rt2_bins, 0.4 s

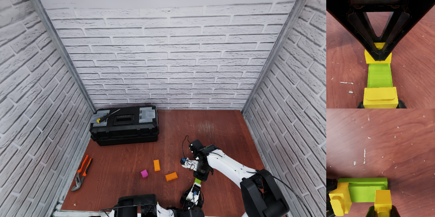R 255 -179 49, 0 0 -100, 90 -43 0, 14. L 195 -150 17, 85 -40 -33, -43 -90 -1, 30. Camera -53 -12 891, 69 4 -72, 3 -100 -3

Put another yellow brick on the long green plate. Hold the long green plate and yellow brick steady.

0 128 129 124 129 129 131 255 128 128 128 128 128 128 255
